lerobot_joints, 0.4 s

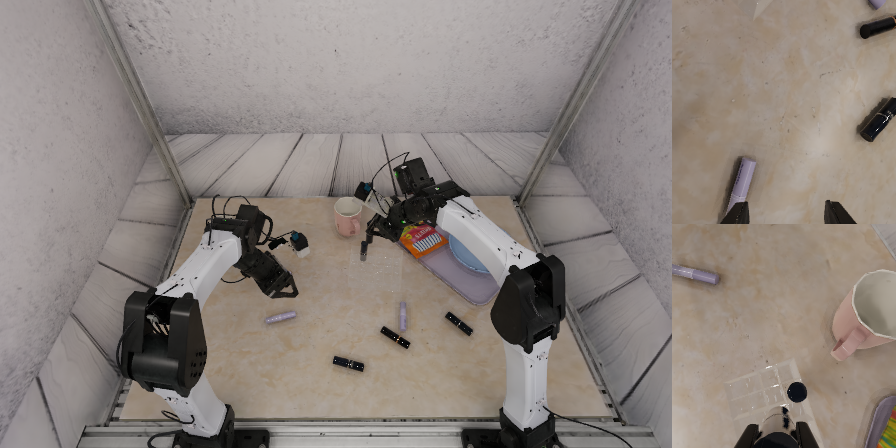R joints 26 118 112 -51 -22 -34, 447 -29 206, 31 56 -77, 90 -44 5, 19. L joints -9 96 77 -64 31 42, 309 175 148, 2 -51 -86, -80 -53 29, 38. Camera -135 61 887, 66 0 -75, 0 -100 0
{"right_j1.pos": 25.5, "right_j2.pos": 118.0, "right_j3.pos": 112.5, "right_j4.pos": -50.6, "right_j5.pos": -22.1, "right_j6.pos": -33.7, "right_grip.pos": 21, "left_j1.pos": -8.5, "left_j2.pos": 96.4, "left_j3.pos": 77.0, "left_j4.pos": -63.8, "left_j5.pos": 30.6, "left_j6.pos": 41.9, "left_grip.pos": 40}

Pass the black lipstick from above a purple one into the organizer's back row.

{"right_j1.pos": 23.5, "right_j2.pos": 120.9, "right_j3.pos": 111.6, "right_j4.pos": -49.7, "right_j5.pos": -23.6, "right_j6.pos": -33.7, "right_grip.pos": 0, "left_j1.pos": -5.4, "left_j2.pos": 93.8, "left_j3.pos": 61.4, "left_j4.pos": -47.5, "left_j5.pos": 28.4, "left_j6.pos": 61.8, "left_grip.pos": 41}
